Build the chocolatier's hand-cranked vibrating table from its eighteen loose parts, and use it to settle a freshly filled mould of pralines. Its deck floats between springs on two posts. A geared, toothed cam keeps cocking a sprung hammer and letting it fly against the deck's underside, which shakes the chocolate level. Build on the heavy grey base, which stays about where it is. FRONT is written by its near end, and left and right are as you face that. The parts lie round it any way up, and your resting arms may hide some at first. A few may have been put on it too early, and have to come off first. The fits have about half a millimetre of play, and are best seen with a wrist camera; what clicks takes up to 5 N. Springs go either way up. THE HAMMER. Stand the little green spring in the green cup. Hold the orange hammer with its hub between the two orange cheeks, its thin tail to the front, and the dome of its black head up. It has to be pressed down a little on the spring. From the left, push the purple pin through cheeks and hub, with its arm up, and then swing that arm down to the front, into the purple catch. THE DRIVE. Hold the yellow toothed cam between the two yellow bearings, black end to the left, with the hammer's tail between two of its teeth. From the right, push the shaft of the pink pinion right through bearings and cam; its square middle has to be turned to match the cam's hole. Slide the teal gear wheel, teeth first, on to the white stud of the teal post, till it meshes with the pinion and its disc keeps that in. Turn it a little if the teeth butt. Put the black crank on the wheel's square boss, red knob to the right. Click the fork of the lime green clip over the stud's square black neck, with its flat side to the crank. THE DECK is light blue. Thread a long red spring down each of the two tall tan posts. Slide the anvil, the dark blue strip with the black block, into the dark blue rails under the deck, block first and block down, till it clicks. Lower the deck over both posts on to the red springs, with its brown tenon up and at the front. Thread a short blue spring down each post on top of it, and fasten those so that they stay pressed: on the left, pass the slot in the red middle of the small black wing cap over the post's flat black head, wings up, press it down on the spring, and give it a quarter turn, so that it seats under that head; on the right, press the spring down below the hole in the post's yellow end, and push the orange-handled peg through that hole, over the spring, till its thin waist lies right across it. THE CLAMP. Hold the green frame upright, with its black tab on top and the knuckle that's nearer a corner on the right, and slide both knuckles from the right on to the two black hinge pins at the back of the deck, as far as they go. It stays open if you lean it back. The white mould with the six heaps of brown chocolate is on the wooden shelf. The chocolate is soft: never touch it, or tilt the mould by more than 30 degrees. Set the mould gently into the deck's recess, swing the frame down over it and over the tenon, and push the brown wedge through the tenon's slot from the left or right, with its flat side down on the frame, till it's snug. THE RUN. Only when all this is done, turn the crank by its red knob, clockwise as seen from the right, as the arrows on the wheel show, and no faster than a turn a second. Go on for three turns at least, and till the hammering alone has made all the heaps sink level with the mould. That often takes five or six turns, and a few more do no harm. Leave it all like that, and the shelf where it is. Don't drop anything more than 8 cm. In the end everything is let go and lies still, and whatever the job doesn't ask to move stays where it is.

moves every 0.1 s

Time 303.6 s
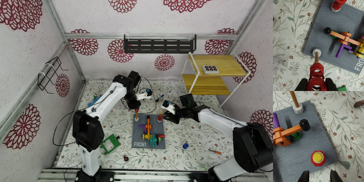C550 R546681352437572529543501591033 L501661356526596510533500405024

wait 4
L499501501
L498501501500499501490
L498501501
L498501501
L498501501
L498501501
L498501501
L498501501
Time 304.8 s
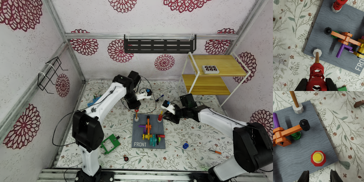C550 R546681352437572529543501591033 L501661356526596510533501406024

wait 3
L500502501
L500502501
L500503501
L500504500
L500505500
